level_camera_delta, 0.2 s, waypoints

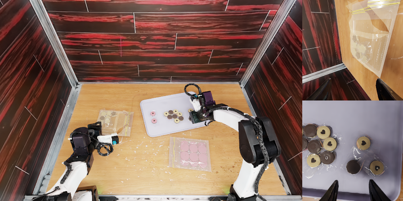R 244 840 555, -15 88 45, 95 0 32, 46. L -256 784 442, 7 49 87, -5 87 -48, 68. Camera 899, 0 78 63, 100 0 0

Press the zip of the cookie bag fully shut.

R500499501500500499501 L530490550448502494484
